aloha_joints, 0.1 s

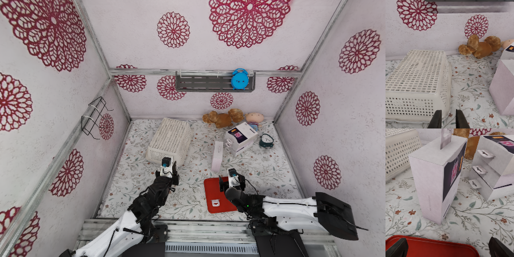R joints 66 66 18 9 53 28, 228 -119 121, 93 11 -36, 16 -98 9, 84. L joints -47 38 27 -5 -31 -9, 247 163 253, 94 -26 -21, -26 -96 0, 16. Camera -119 87 937, 65 -3 -76, -5 -100 0
[-0.825, 0.658, 0.480, -0.087, -0.545, -0.155, 0.17, 1.145, 1.160, 0.321, 0.154, 0.916, 0.481, 0.91]

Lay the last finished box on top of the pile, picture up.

[-0.825, 0.658, 0.480, -0.087, -0.545, -0.155, 0.16, 1.157, 1.163, 0.324, 0.225, 0.928, 0.496, 0.92]
